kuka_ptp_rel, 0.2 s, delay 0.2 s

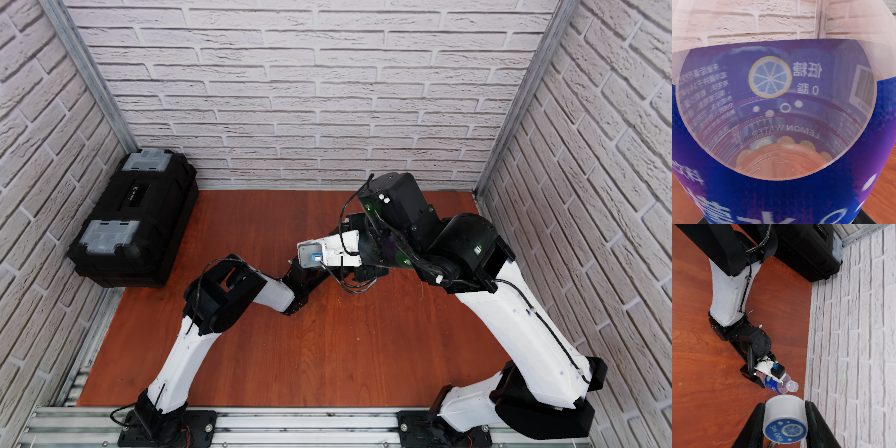R joints 52 79 115 -76 3 -61, 216 -61 413, 51 56 -65, 74 11 67, 29. L joints -41 136 70 58 0 0, 448 -102 75, 74 -66 -13, -67 -74 0, 60. Camera -131 -51 893, 63 -1 -78, 0 -100 2

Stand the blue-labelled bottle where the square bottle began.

R: GRIP(16.6)
L: PTP_REL {A1 0.36, A2 -4.83, A3 -2.82, A4 -2.59, A5 0.30, A6 2.95}
L: GRIP(47.4)
